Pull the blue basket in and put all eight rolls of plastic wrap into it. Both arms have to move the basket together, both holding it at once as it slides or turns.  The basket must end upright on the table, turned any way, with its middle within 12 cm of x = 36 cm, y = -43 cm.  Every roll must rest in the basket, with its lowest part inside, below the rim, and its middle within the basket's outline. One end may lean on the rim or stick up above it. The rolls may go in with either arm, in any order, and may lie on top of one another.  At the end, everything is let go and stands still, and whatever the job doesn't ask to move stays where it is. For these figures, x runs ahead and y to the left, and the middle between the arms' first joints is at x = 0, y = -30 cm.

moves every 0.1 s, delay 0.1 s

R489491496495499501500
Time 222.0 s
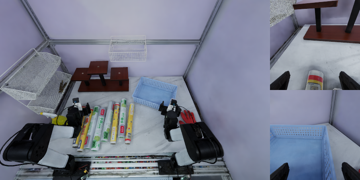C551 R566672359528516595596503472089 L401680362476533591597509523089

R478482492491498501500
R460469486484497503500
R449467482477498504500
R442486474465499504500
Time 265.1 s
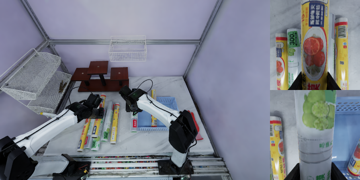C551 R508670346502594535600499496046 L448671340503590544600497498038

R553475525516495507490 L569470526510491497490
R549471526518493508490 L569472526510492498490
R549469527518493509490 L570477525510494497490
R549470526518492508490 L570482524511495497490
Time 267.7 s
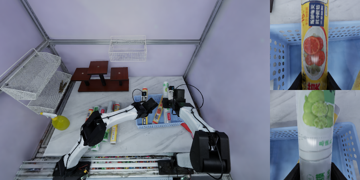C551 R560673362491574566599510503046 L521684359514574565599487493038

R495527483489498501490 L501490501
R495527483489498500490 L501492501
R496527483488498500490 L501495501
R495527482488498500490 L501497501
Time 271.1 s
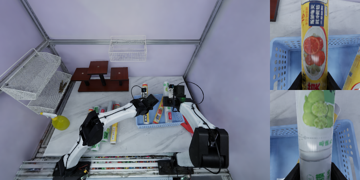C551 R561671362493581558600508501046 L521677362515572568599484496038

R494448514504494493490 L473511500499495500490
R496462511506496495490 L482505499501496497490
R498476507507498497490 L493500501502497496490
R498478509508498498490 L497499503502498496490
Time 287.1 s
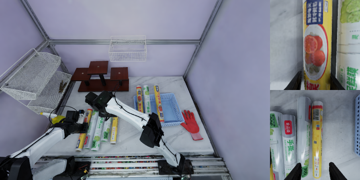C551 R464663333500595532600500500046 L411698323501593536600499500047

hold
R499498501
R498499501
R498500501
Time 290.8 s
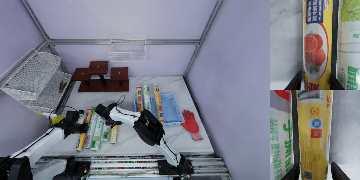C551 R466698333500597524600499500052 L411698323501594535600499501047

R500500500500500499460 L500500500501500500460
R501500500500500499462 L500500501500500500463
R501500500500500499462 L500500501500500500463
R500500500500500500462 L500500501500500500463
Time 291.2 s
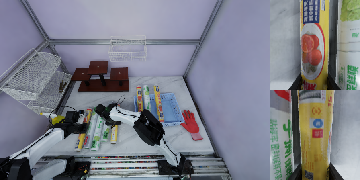C551 R466698333501597524600499500038 L411698323501593536600499501037

hold
R500486500 L500485501
R500473500 L500470501
R505451503501500500490 L511448506501500499490
R509431506503500502490 L522432511503500499490
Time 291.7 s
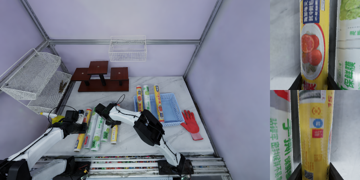C551 R467694333502597523600498501038 L412693323501594535600499501037

R528424511507500502490 L544439515504500498490
R545419515510499503490 L559455515503498497490
R560418519513499504490 L567472515502495496490
R566422523516498504490 L567478520502492496490
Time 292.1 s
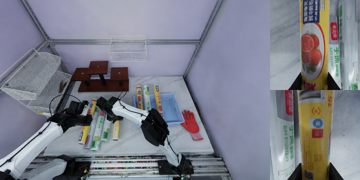C551 R476677337501597526600499500038 L431676329507591540600496492038

R569438525516497504490 L567474526505491496490
R570452525515496503490 L568469531508490495490
R570467527513495504490 L570467532509491495490
R569474529513495505490 L570469531509491495490
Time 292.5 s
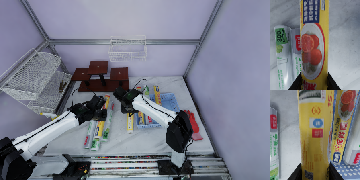C551 R498666342501594533600499500038 L452670336510590542600492494038

R567478530513494506490 L570470531509492496490
R563479529514492507490 L570472530509493496490
R560478530514491508490 L571475530509494495490
R559478530515490508490 L572479529509495494490
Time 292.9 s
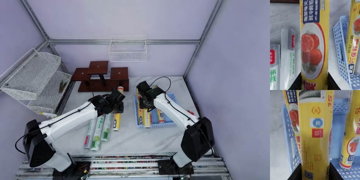C551 R528665350500593538600501498038 L481662346514585550599486495038

R559477531515490508490 L572486529509495492490
R558478531516489507490 L573491529510496490490
R558478531516488506490 L575494529510496489490
R558477530517488505490 L579493531511497487490
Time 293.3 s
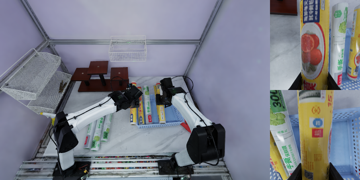C551 R553665358495590542600506499038 L505661354521581555598479495038

R553483529516488505490 L582491532512497486490
R549491530515488504490 L581492531512497485490
R528505525514488503490 L564505524510497488490
R512511521514489502490 L546521516508497492490
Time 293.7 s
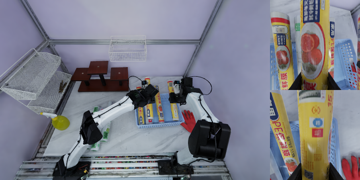C551 R571668362490588546599510501038 L530660363531572562594466492038

R496513516514491501490 L520534507504497497490
R490517513512493501490 L510533506505497496490
R492513513511495501490 L505526505505497495490
R494508514511496501490 L506507504507498493490
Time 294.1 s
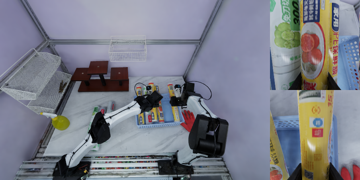C551 R573680363487587548599511507038 L536681363530573561594468493038

R495504513511497501490 L506489505508498492490
R495503512510497500490 L505485506507498492490
R495497512510497500490 L505484506506498493490
R495495509508498501490 L504483505505498494490
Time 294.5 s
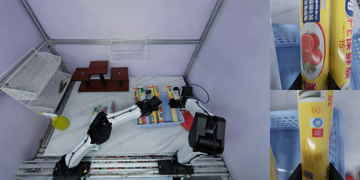C551 R573684364487585551599511508038 L537684363532570564593465492038

R495494507506498501490 L502483503504498496490
R495494506505498501490 L501483503503498497490
R495494505504498501490 L501483502503498497490
R495493505504498501490 L501483503503498497490
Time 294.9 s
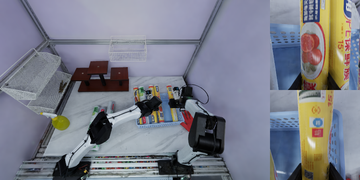C551 R573684364487584552599510508038 L537684363533570564593464492038

R495493505504498501490 L501483502503498497490
R495494505504498501490 L501484502503499497490
R496494504504499501490 L501484502503499497490
R498494503503499500490 L501487502503499498490
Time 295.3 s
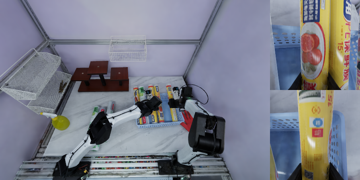C551 R572684365485583554599511510038 L537683364532569565593463493038

R500494502 L502492501
R500494502 L501498501
R501494502 L501502501
R501494502 L501503500
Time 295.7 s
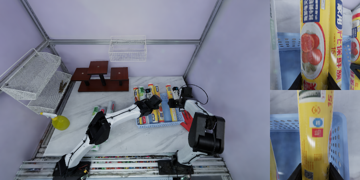C551 R572684365485583554599511510038 L537680365533566567592462493038

R501495502 L501503500
R501495501 L501503500
R501495501 L500503500
R501495501 L501504500
R501497501 L500503500
L500503500
L500503500
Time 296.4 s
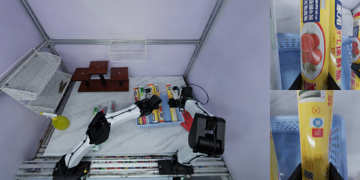C551 R572683365485582555599511511038 L537680365533566567592462493038

L501503500
R501494499500500500514 L499497498499501500514
R501488498500500500509 L498491496499501500509
R501472494500501500508 L493474490499501500508
R499461488 L488458484
R480458481495501502500 L465450478497501502500
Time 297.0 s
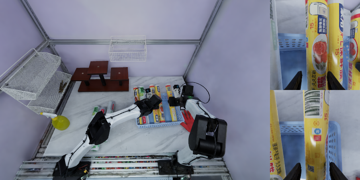C551 R572674366486580559599509511047 L536676364533566567592461493046

R461462475492501502500 L445452472494502504500
R440478470488502503500 L426471469491502507500
R431493467485504503500 L419488470489503507500
R432505466484507502500 L414505473488504509500
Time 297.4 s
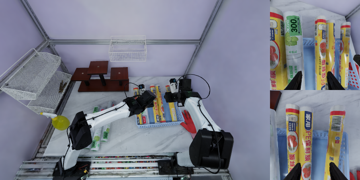C551 R553658362480579558598511518047 L518658356533568566592461494046

R436510469484510501500 L415513473488505509500
R439511472486512500500 L419514471488506509500
R440510475488513500500 L420512468488507508500
R440512478489513499500 L421511468488508508500
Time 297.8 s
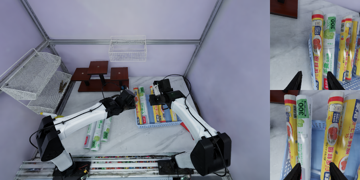C551 R530657354477583550597515520047 L493659351529574561594465498046

R440517480488513498500 L420512466487508508500
R440519481488513497500 L420514465487509509500
R440519482488513497500 L420517463486509509500
R440517482489513496500 L420518461485510509500
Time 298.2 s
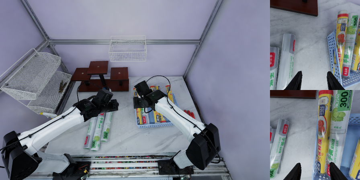C551 R501657347475586544597519517047 L462657344526579555595469499046

R440517482490513496500 L421519460484510509500
R440518482490512495500 L423519458483511509500
R441519481490511494500 L425520456482512508500
R444520482491511494500 L430521456482513507500
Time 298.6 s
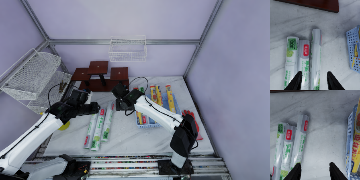C551 R474656341473588538596524513047 L433656338519584550597476503046

R448522482491510493500 L435520455482514506500
R462523485492510492500 L451519459483515504500
R474524489493509491500 L465516463485515501500
R495525494494509489500 L487512472489514499500
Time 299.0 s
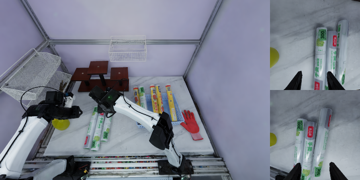C551 R455656337471589535596527510047 L412659331513590541599483504046

R508524498495507489500 L502508481492512497500
R515524500497506489500 L510505487494510496500
R515523501498505489500 L510504490494507495500
R512522502498505490500 L509504491494505495500
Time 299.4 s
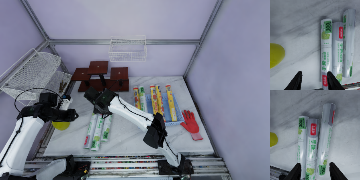C551 R452657335473591532596526506047 L408660327515592537599485498046

R512522502499505491500 L509504491495504495500
R509519502499504492500 L508504493496503496500
R506514502499502494500 L505503495497502497500
R504510501499501496500 L503502497
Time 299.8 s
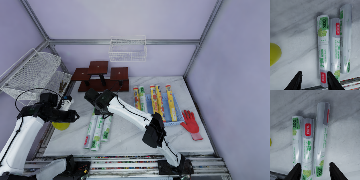C551 R455661335481593532598519502047 L410661325519592533598481495046

R501505500 L501502499
R500498501
R499496501
R499496500
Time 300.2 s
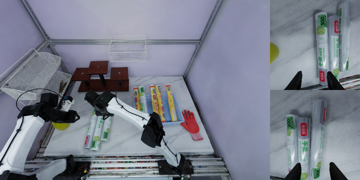C551 R455663335483593532599517502047 L411661325521593531598480494046

R499496500
R499496500
R499496500
R499496500
R499497500
R500497500
R500498500
R500498500
R497511498498501497512
R494523496497503493512
